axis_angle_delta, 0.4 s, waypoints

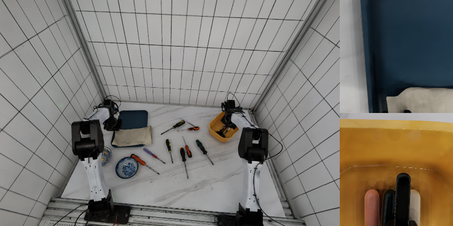R 572 -357 30, 41 -35 -84, -64 -77 0, 12. L 455 399 34, 22 2 -98, 12 -99 0, 14. Camera -107 21 857, 67 4 -74, 8 -100 2

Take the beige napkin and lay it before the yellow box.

right position: -0.3 0.1 2.7; rotation: -1.00 0.10 0.00 0.5; gripper: 2.5
left position: -0.3 -0.6 4.6; rotation: -0.93 0.23 -0.30 1.2; gripper: 0.0
